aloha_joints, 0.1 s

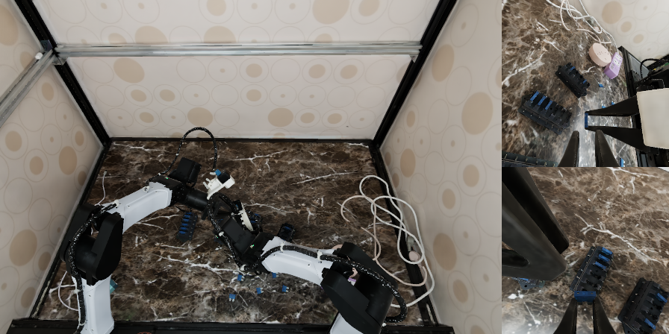R joints 52 94 53 -17 33 26, 305 -63 98, 70 2 -71, 21 -96 18, 16. L joints -25 118 84 -30 61 23, 342 -22 139, -18 -88 -44, -82 -10 56, 15. Camera -100 -74 929, 62 -1 -79, -2 -100 -1
[-0.445, 2.066, 1.471, -0.528, 1.063, 0.393, 0.16, 0.914, 1.637, 0.931, -0.297, 0.576, 0.445, 0.17]

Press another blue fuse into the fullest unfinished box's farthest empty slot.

[-0.445, 2.067, 1.472, -0.528, 1.063, 0.393, 0.17, 0.914, 1.624, 0.954, -0.252, 0.588, 0.449, 0.10]
